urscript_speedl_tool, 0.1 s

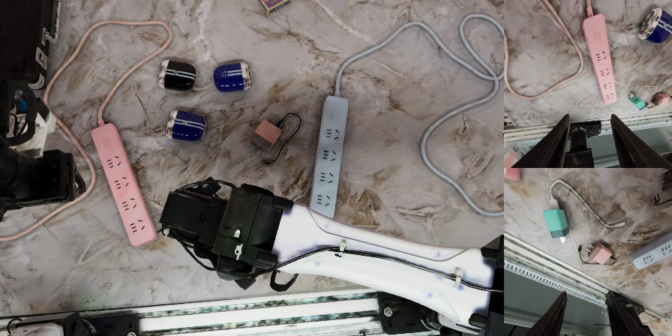R 13 685 41, 6 100 -5, 76 -1 65, 54. L -285 664 133, 15 99 2, 98 -15 11, 56. Camera 813, 1 97 24, 100 -1 0

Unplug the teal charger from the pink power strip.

speedl(in_tool([-0.030, 0.017, -0.021, 0.00, 0.00, 0.00]), a=5) # right
rq_move(106) # right
speedl(in_tool([0.000, 0.000, 0.000, 0.00, 0.00, 0.00]), a=5) # left
rq_move(103) # left
